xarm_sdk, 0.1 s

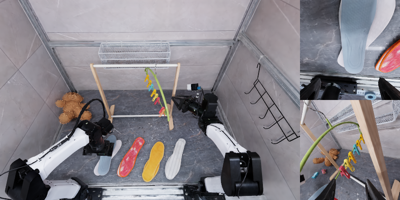R 404 -183 298, 69 72 -10, 63 -66 -42, 47. L 174 221 125, -1 10 -100, -2 -100 -10, 90. Camera -130 -33 895, 66 -1 -75, -2 -100 0
right.set_servo_cartesian([403.7, -182.8, 298.2, -103.1, -64.5, -31.9])
right.set_gripper_position(441)
left.set_servo_cartesian([173.8, 220.8, 125.0, -174.5, 0.8, -0.9])
left.set_gripper_position(836)

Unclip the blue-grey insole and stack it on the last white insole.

right.set_servo_cartesian([397.2, -183.9, 300.9, -104.3, -65.0, -30.4])
right.set_gripper_position(443)
left.set_servo_cartesian([173.6, 221.0, 125.0, -174.5, 0.9, -0.9])
left.set_gripper_position(848)
